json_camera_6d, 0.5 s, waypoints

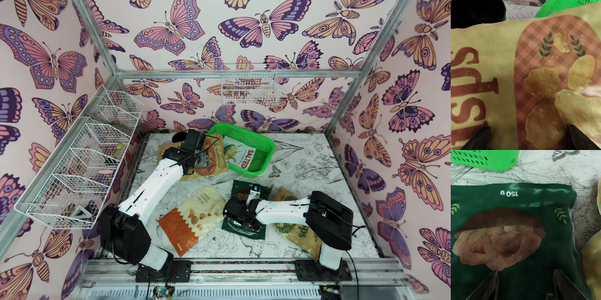R 125 250 880, 22 -4 97, 96 19 -21, 55. L -127 39 828, -2 3 100, 100 -8 3, 66. Camera 883, 0 -64 -77
{"right": {"position": [0.125, 0.250, 0.880], "rotation": [0.172, -0.982, -0.081, 0.960, 0.185, -0.209], "gripper": 0.055}, "left": {"position": [-0.127, 0.039, 0.828], "rotation": [-0.080, -0.996, 0.030, 0.996, -0.079, 0.027], "gripper": 0.066}}

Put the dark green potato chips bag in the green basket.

{"right": {"position": [0.119, 0.264, 0.899], "rotation": [0.195, -0.977, -0.085, 0.961, 0.208, -0.181], "gripper": 0.054}, "left": {"position": [-0.037, -0.021, 0.858], "rotation": [0.227, -0.973, 0.053, 0.960, 0.214, -0.178], "gripper": 0.064}}
